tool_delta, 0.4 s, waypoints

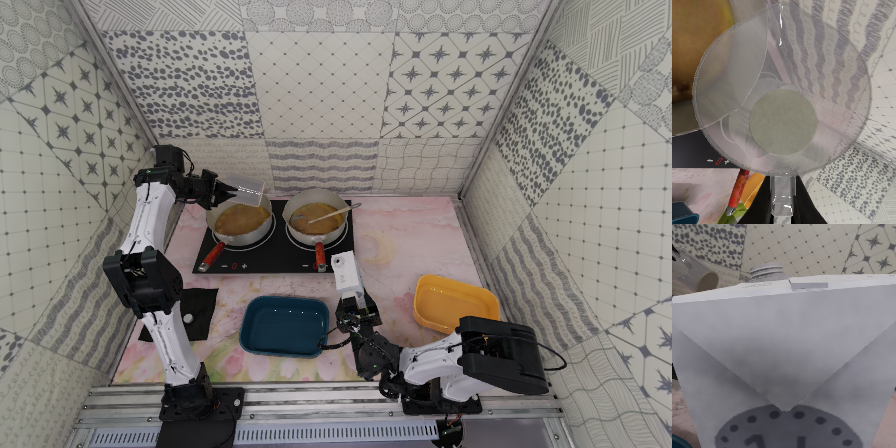R 52 691 340, -15 -3 99, 96 -26 14, 50. L -301 626 631, 62 59 51, 28 -78 56, 13. Camera 890, 1 78 63, 100 -1 0

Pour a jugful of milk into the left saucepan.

R500500500500500500457 L514493501461458466487
